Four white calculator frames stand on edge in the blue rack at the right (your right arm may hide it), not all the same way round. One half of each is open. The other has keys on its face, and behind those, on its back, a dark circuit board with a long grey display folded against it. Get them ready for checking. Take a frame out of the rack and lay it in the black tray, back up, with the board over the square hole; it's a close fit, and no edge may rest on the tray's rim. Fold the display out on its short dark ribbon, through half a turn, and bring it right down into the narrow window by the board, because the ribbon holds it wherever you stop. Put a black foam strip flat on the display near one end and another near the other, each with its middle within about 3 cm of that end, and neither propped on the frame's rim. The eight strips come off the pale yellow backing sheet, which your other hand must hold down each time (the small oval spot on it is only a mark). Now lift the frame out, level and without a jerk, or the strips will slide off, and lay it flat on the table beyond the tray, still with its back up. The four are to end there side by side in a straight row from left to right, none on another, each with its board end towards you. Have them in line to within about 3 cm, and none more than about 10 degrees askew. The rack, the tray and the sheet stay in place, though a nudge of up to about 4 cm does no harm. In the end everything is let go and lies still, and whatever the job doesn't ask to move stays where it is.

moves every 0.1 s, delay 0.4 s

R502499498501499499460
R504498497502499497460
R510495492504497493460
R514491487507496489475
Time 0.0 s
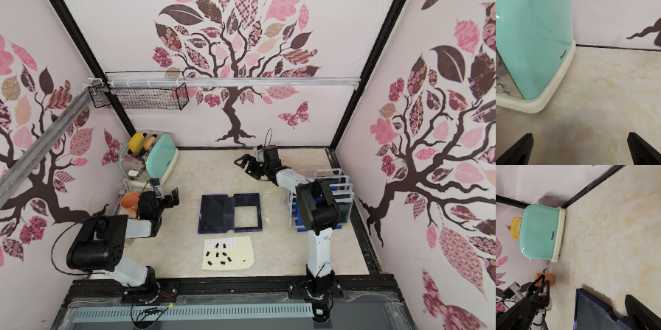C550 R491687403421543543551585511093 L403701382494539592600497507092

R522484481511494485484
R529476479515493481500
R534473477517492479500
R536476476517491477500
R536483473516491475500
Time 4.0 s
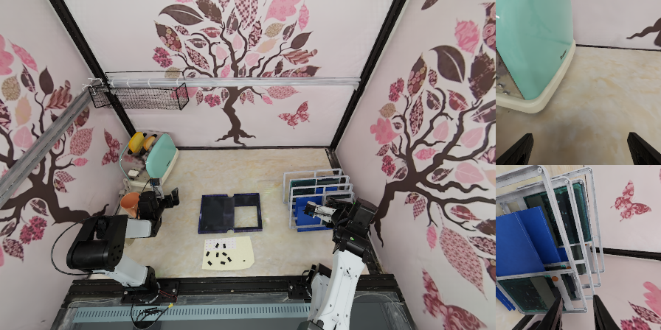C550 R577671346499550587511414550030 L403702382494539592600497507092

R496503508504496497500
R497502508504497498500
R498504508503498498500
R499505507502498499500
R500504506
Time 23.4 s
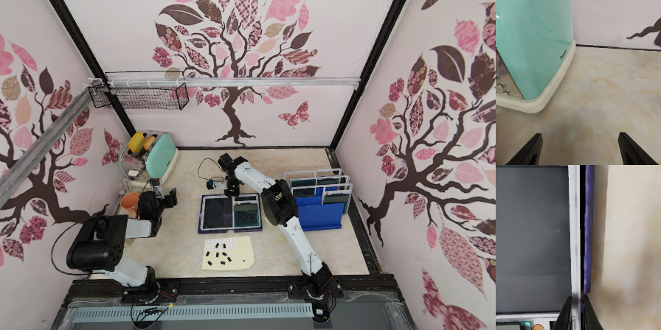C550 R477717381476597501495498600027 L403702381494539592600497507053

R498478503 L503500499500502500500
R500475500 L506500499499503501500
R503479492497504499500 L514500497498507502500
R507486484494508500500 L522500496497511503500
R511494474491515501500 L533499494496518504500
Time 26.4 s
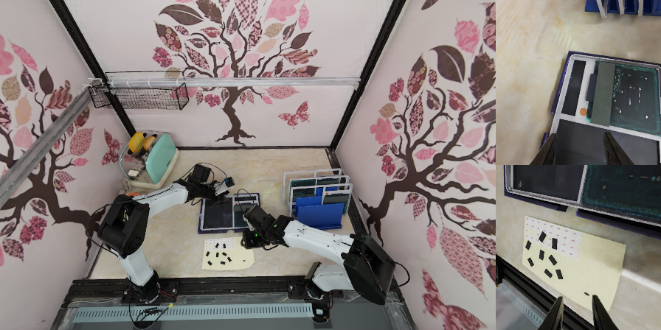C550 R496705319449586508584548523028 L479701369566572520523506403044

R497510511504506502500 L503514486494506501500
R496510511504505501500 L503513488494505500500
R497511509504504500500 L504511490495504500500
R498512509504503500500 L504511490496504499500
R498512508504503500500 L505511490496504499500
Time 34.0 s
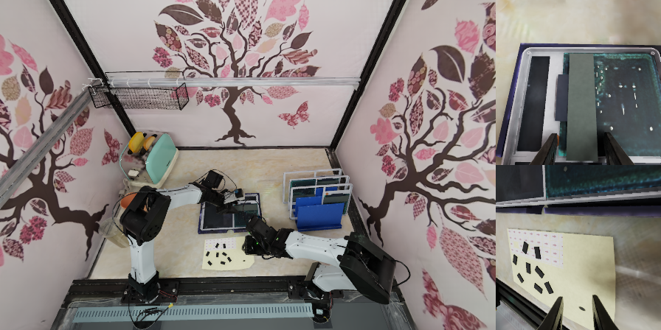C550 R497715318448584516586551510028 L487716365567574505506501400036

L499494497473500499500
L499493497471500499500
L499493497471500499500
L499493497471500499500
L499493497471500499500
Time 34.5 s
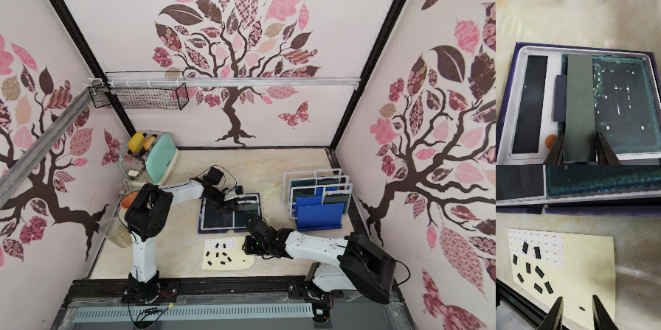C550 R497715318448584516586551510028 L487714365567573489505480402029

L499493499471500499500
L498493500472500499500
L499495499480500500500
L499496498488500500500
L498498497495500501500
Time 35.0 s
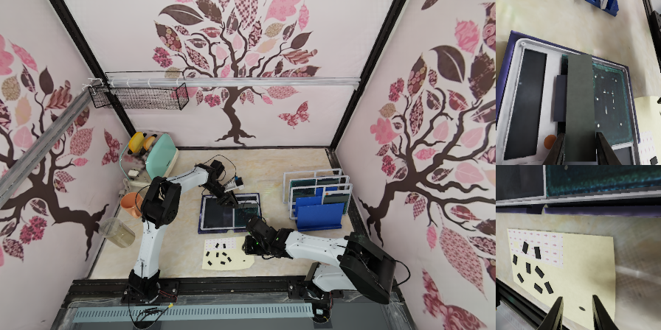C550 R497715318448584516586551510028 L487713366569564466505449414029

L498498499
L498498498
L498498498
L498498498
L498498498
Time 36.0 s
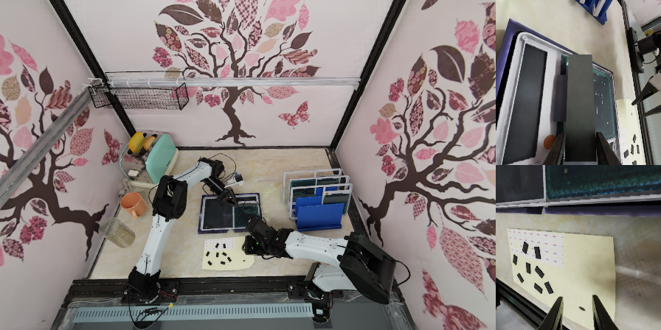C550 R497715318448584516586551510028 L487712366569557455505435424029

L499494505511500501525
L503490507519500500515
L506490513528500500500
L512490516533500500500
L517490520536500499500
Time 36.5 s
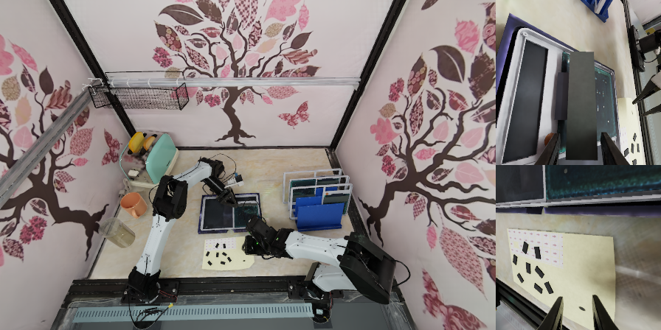C550 R497715318448584516586551510028 L486712365569557455506434425052

L522489522537500497500
L526489524539500496500
L527490524539500496500
L527490524539500495500
L526490525539499495500
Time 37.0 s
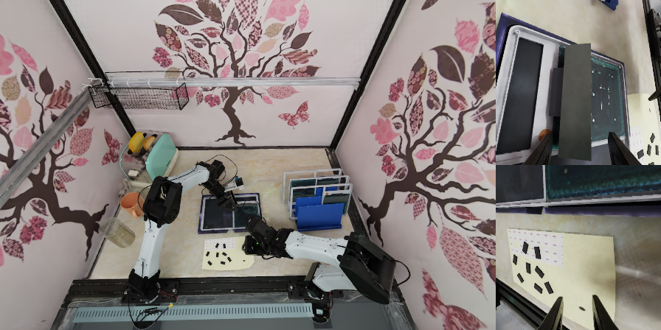C550 R497715318448584516586551510028 L486713364564571470507455411053

L524489526538499495500
L522486529535499495500
L519482530531499495500
L515477530524499494500
L511475529518499495500
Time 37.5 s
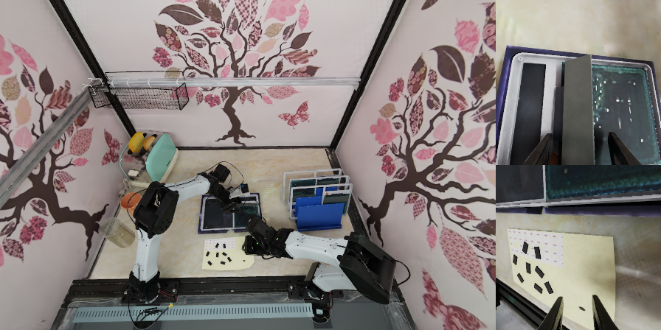C550 R497715318448584516586551510028 L492716366562578495505490401053

L507472529515500495500
L506469530513500495500
L507470531511501494500
L506472535510501494500
L506479536509502494500
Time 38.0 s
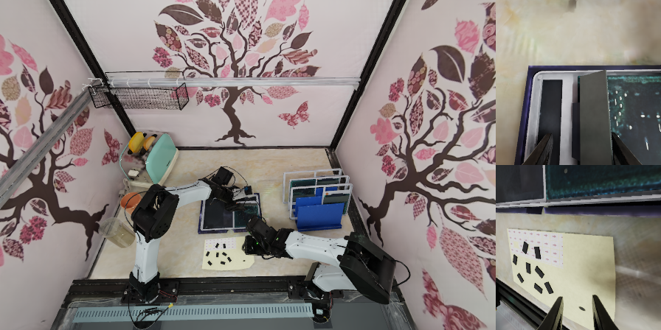C550 R497715318448584516586551510028 L495714371561578510506508401053

L506484535508502494500
L506489529507503494500
L507490526508503493500
L508490523509503493500
L509488521509503492500
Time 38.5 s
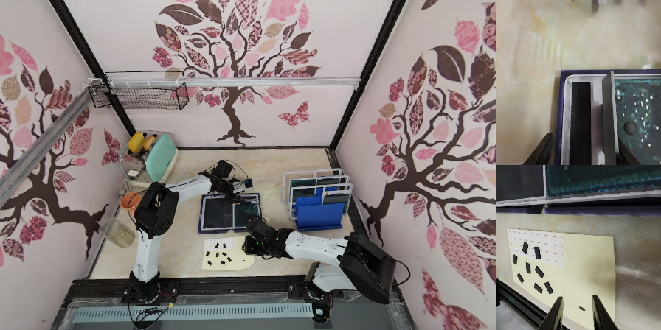C550 R497715318448584516586551510028 L494713380560579513507510401053

L509485520510502492500
L509488520510502493500
L509490520511502493500
L509493520511502493500
L509496520511501494500
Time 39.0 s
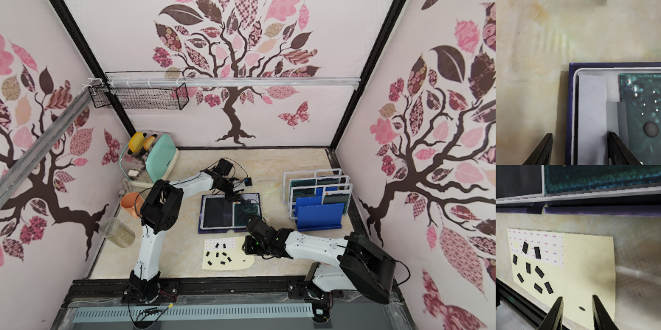C550 R497715318448584516586551510028 L494716382561579510506508400053

L509499519511501494500
L509499519512501494500
L508499519511501495500
L508499519511501495500
L508499518511501496500
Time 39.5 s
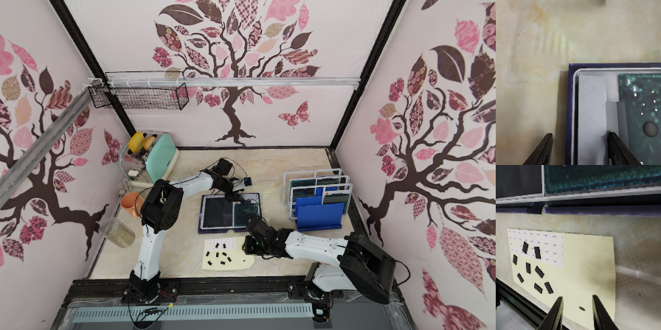C550 R497715318448584516586551510028 L494716382562578509506507400053

L508499518511500496500
L508499519511500496500
L508499519511500496500
L507499519511500496500
L508499519511500496500
L504495507511500496500
L500491496512500496500
L499486497511500496500
L499482500508500498500
L503478503506500498500
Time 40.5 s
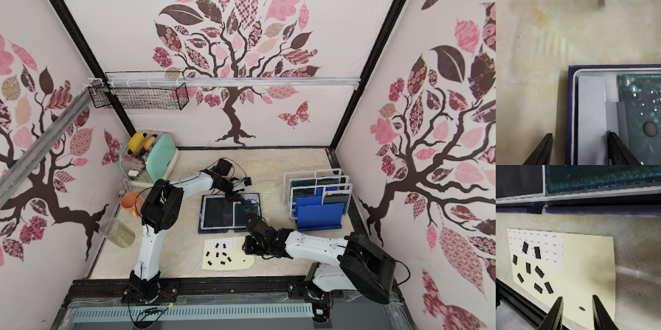C550 R497715318448584516586551510028 L494716382563577509506507400053

L503475503506501498500
L505474514507501498500
L507473523507501498500
L510473530508501497500
L510482524508502496500
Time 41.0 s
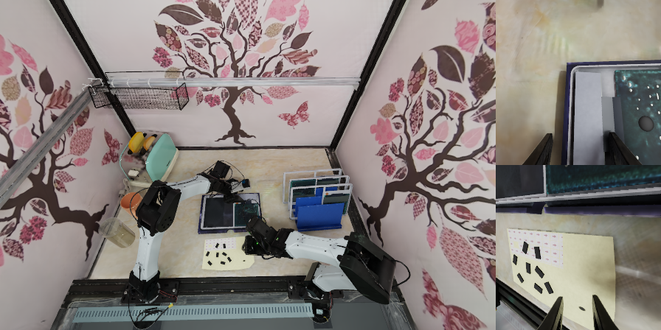C550 R497715318448584516586551510028 L492715381563577513507511401053

L506491515507502496500
L504492509506502495500
L506488510507502495500
L506486510507502494500
L506487510507502494500
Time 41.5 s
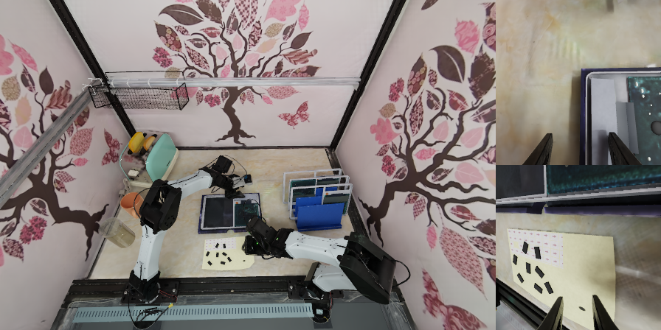C550 R497715318448584516586551510028 L494713385561578513507512401053

L506487510507502494500
L506488510507502494500
L506492509507502494500
L507495507506502495500
L507496505505502495500
L507497506505502495500
L507499505504502495500
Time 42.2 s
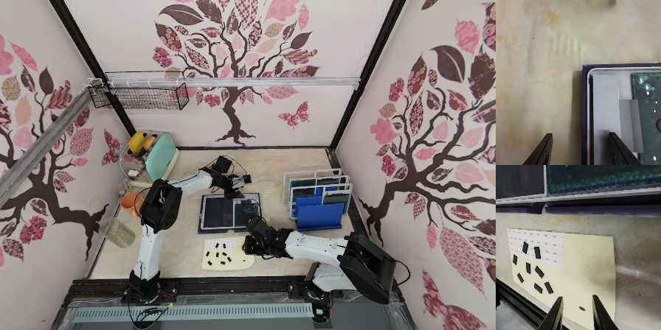C550 R497715318448584516586551510028 L493714386561578515507513401053

L507499505504502496500
L507499504504502496500
L506501504503502496500
L506502503503502496500
L505503503503501497500
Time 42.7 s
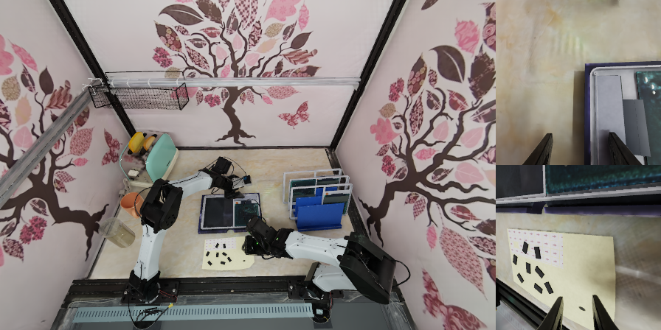C550 R497715317448584516586551510028 L494715387562577516507515401053

L504503502502501497500
L504503502
L503503501
L503503501
L503503501
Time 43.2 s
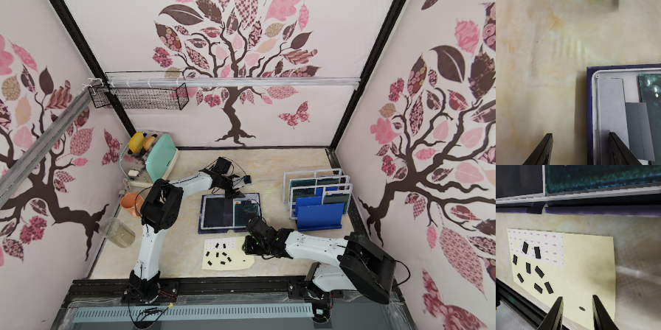C550 R497715317448584516586551510028 L494715387564575516506516401053

L502503501
L501504500
L501504500
L500504499
L499504499
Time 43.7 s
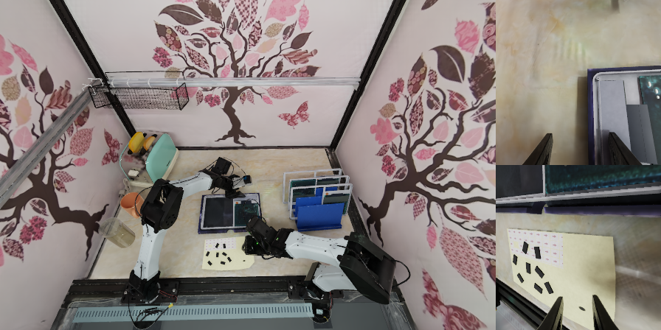C550 R497715317448584516586551510028 L495714388565574517506517402053

L499504499
L499504499
R499503499500500500491 L499499497499500502475
R498507499500500500491 L500494497499500502475
R497511498500500500494 L500488498500499502486
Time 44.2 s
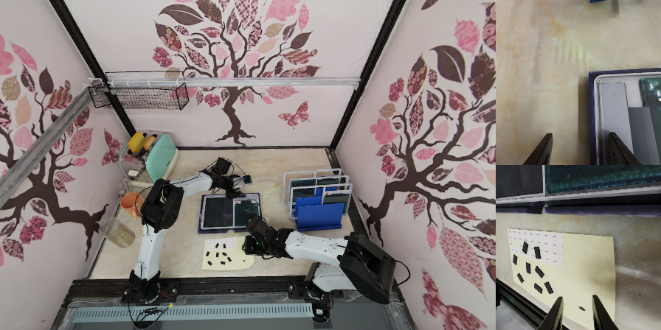C550 R497715317448584516586551510028 L495714388566573517506518402053

R496515498 L500482504
R498513498 L499472503502498502500
R498510500 L498462502
R498506501 L493463488502499501500
R498505501 L489463474501500499500
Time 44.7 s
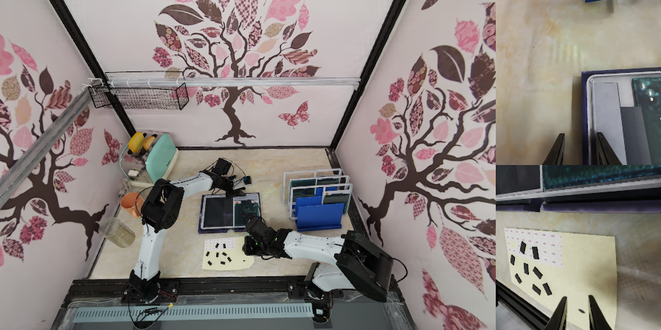C550 R496717317449585514586550510020 L496715386566574514505515401029

R500506501 L488463466502501497500
R501505501 L490463464503501496500
R501504500 L493465465504502495500
R501503500 L495466464504502494500
R502503500 L501465479505501493500
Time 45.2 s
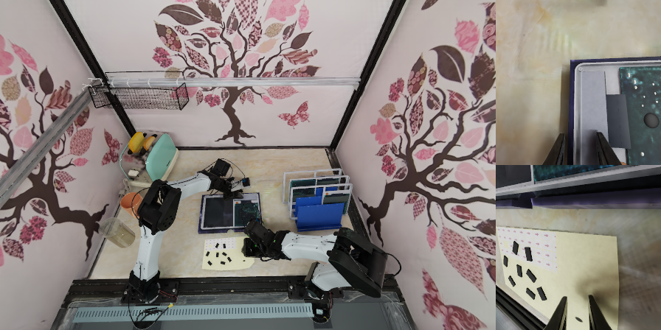C550 R496719317448584514586551510020 L490715379561578511506510401029

R502503500 L501465479505501493500
R502503500 L500466477505501492500
R501502500 L495469466504502493500
R501502500 L500468476504502493500
R502502500 L502467478505502492500
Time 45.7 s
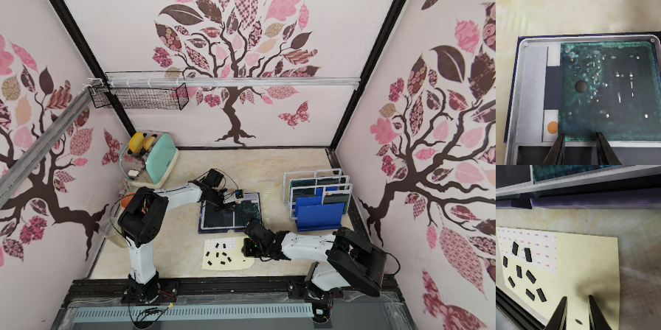C550 R496720317448584515585551510020 L483714363560580508505506400029

R502502500 L501470475504501492500
R501502500 L495473463502502492500
R501502500 L500472475503502492500
R502502500 L501471476503502492500
R501502500 L500473474503502492500
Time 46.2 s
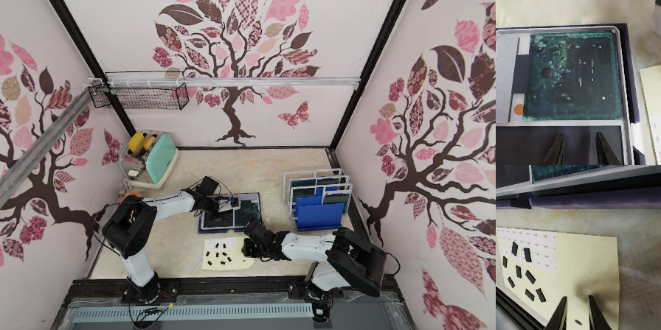C550 R496720317448584515585551510020 L479714351560580506504504400029

R501502500 L496476462501502492500
R502502500 L500475473502501492500
R502502500 L500476474502501492500
R501502500 L499478472501501493500
R501502500 L494480463500502493500
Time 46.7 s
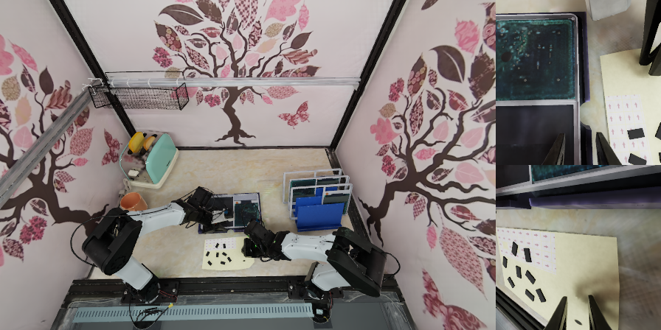C550 R496720317448584515585551510020 L473713337560580503503502400029

R502502500 L498479473501502493500
R502502500 L498483475500501494500
R501502500 L499487475499501494500
R502502500 L497490472499501495500
R502502500 L498488477500501494500
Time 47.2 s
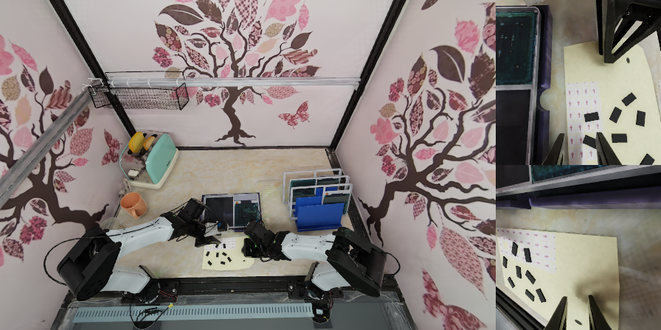C550 R496720317448584515585551510020 L469712325562579502502501400029

R502502500 L502491487501501494500
R501502500 L504494494501500495500
R501502500 L506496498501500495500
R502502500 L508494501502501494500
R502502500 L509494503503501494500
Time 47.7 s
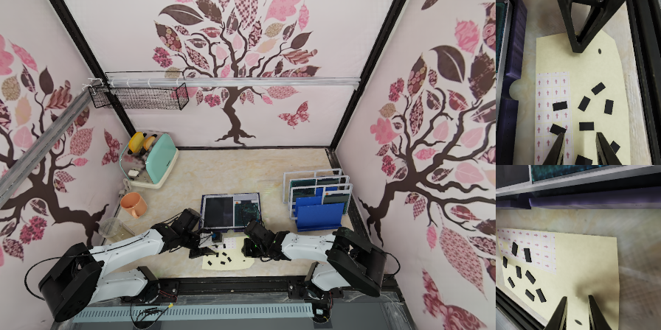C550 R496720317448584515585551510020 L465714315562579499501498400029

R501502500 L510493503504501493500
R502502500 L510493503504501493500
R502502500 L510491503504501493500
R502502500 L510488504504501493500
R502502500 L511485505504501493500
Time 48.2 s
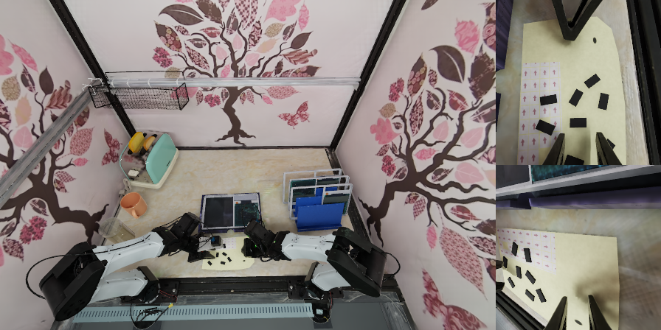C550 R496720317448584515585551510020 L465718314561579497501496400029

R502502500 L510485504503501494500
R502502500 L510485504503501494500
R501502500 L509485503503501494500
R502502500 L509485504503501494500
R502502500 L508487503503501495500
